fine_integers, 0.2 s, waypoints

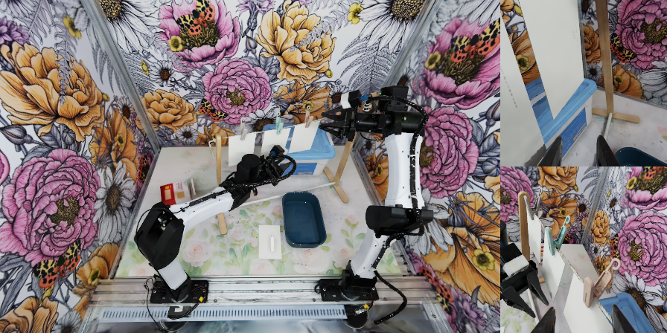R 386 -187 468, 34 92 -19, 92 -29 27, 45. L 362 -82 301, 59 -80 -10, -81 -58 -13, 30. Camera -156 55 882, 65 -1 -76, -1 -100 0
38602,-18728,46797,-15101,-13954,-15214,4492,36242,-8181,30125,17259,-10137,16711,2978

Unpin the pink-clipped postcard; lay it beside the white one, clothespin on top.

38563,-18694,46846,-15083,-13947,-15223,4588,36290,-8091,30337,17262,-9976,16723,3026
